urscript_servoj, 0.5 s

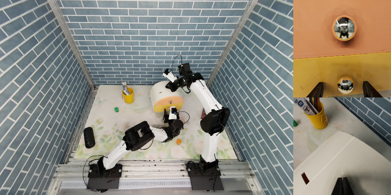R joints 16 118 125 -59 -23 -26, 488 -103 265, 44 53 -73, 76 -65 -1, 0. L joints -64 137 84 47 -69 -4, 369 -122 134, 100 6 -4, 6 -100 -3, 55. Camera -128 59 881, 64 -2 -77, -1 -100 1
servoj([0.2799, 2.0652, 2.1900, -1.0249, -0.3945, -0.4555]) # right
rq_move(255) # right
servoj([-1.1220, 2.3827, 1.4635, 0.8185, -1.2002, -0.0629]) # left
rq_move(98) # left

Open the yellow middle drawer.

servoj([0.2813, 2.0908, 2.1845, -1.0447, -0.3724, -0.4498]) # right
servoj([-1.1088, 2.3934, 1.4706, 0.8242, -1.1819, -0.0635]) # left
rq_move(94) # left
